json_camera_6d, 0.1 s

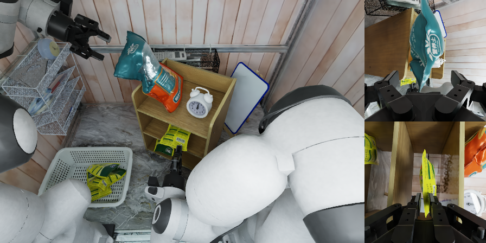R -12 114 743, 13 -76 64, -4 -65 -76, 13. L -254 -238 641, 84 35 43, 54 -39 -75, 85. Camera 890, 0 -63 -78
{"right": {"position": [-0.012, 0.114, 0.743], "rotation": [-0.991, -0.074, 0.110, -0.036, -0.648, -0.761], "gripper": 0.013}, "left": {"position": [-0.254, -0.238, 0.641], "rotation": [0.093, -0.855, 0.511, 0.540, -0.388, -0.747], "gripper": 0.085}}

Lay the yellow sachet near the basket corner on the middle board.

{"right": {"position": [0.016, 0.109, 0.756], "rotation": [-0.978, -0.137, 0.159, -0.035, -0.641, -0.767], "gripper": 0.000}, "left": {"position": [-0.254, -0.238, 0.641], "rotation": [0.092, -0.855, 0.511, 0.541, -0.388, -0.746], "gripper": 0.085}}
